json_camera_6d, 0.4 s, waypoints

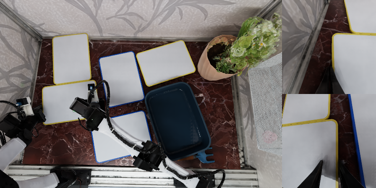R -251 37 818, -27 -32 91, 96 -11 25, 38. L -538 71 815, -9 -57 82, 99 -16 0, 0. Camera 828, 0 -20 -98
{"right": {"position": [-0.251, 0.037, 0.818], "rotation": [-0.017, -0.941, -0.338, 0.964, -0.105, 0.246], "gripper": 0.038}, "left": {"position": [-0.538, 0.071, 0.815], "rotation": [-0.131, -0.807, -0.576, 0.988, -0.157, -0.005], "gripper": 0.000}}

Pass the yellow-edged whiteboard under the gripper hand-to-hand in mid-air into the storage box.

{"right": {"position": [-0.278, 0.051, 0.809], "rotation": [-0.030, -0.952, -0.304, 0.936, -0.134, 0.327], "gripper": 0.037}, "left": {"position": [-0.515, 0.081, 0.830], "rotation": [-0.171, -0.853, -0.494, 0.985, -0.139, -0.101], "gripper": 0.000}}
